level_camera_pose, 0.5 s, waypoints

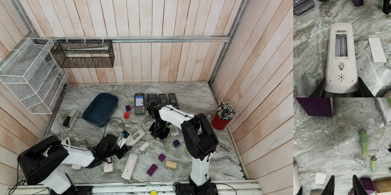R 59 847 400, -5 99 -15, 88 -3 -47, 30. L -120 875 379, 57 62 53, 68 0 -73, 48. Camera 891, -1 77 64, 100 1 0
R515712350495599485588497453030 L470719345557562553568500427048

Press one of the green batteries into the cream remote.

R526708354499600496598500478030 L470719345557563553568500427036
